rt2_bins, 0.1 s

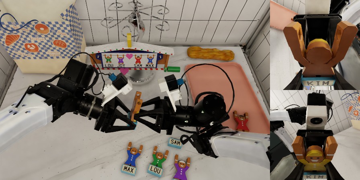R 253 -11 231, 4 99 10, 87 2 -50, 39. L 240 12 208, -18 -90 -39, -86 -4 50, 47. Camera 4 5 714, 56 -1 -83, -1 -100 1

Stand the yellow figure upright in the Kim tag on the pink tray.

0 128 128 128 128 128 128 255 128 128 128 128 128 128 231
